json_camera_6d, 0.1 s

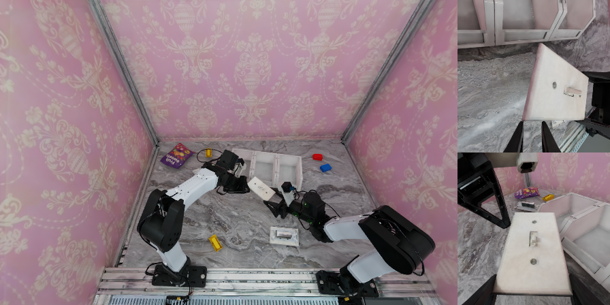R 179 189 852, -74 -27 61, 65 -50 56, 70. L 74 162 862, 61 42 67, 77 -12 -63, 17. Camera 897, -3 -65 -76
{"right": {"position": [0.179, 0.189, 0.852], "rotation": [-0.156, -0.819, -0.552, 0.654, -0.504, 0.564], "gripper": 0.070}, "left": {"position": [0.074, 0.162, 0.862], "rotation": [0.179, -0.900, 0.396, 0.769, -0.123, -0.627], "gripper": 0.017}}

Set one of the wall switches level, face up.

{"right": {"position": [0.174, 0.211, 0.867], "rotation": [-0.271, -0.743, -0.611, 0.400, -0.665, 0.631], "gripper": 0.048}, "left": {"position": [0.066, 0.175, 0.877], "rotation": [0.389, -0.841, 0.375, 0.803, 0.111, -0.585], "gripper": 0.016}}
